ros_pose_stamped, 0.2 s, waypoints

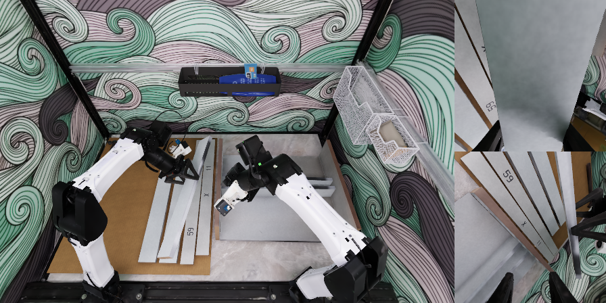R 260 -72 261, 27 52 -81, 47 66 58, 38. L 324 63 212, -12 -66 -74, -16 -73 67, 61. Camera -127 -75 895, 65 1 -76, 0 -100 -1
right_pose: {position: {x: 0.2595, y: -0.0721, z: 0.2614}, orientation: {x: 0.277, y: 0.910, z: 0.305, w: 0.054}}
right_gripper: {position: 0.0377}
left_pose: {position: {x: 0.3245, y: 0.0631, z: 0.2117}, orientation: {x: 0.928, y: -0.095, z: -0.027, w: 0.358}}
left_gripper: {position: 0.0608}

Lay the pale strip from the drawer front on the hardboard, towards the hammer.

right_pose: {position: {x: 0.2965, y: -0.1383, z: 0.2193}, orientation: {x: 0.465, y: 0.866, z: 0.180, w: 0.024}}
left_pose: {position: {x: 0.3583, y: 0.1384, z: 0.1752}, orientation: {x: 0.969, y: -0.076, z: -0.013, w: 0.233}}
left_gripper: {position: 0.0451}
